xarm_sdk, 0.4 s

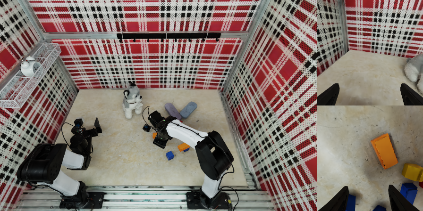R 292 -86 69, 21 7 -98, 89 -43 16, 59. L 370 333 141, 98 18 -3, 18 -98 6, 95. Camera -119 -73 887, 63 1 -78, 0 -100 -1
right.set_servo_cartesian([291.5, -85.9, 68.9, 170.8, -8.6, 65.5])
right.set_gripper_position(529)
left.set_servo_cartesian([369.6, 333.2, 140.9, 115.4, -86.1, 75.2])
left.set_gripper_position(850)

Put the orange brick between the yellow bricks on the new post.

right.set_servo_cartesian([332.8, -57.4, 75.7, 175.5, -2.5, 82.2])
right.set_gripper_position(538)
left.set_servo_cartesian([369.7, 333.1, 141.1, 115.0, -86.1, 75.5])
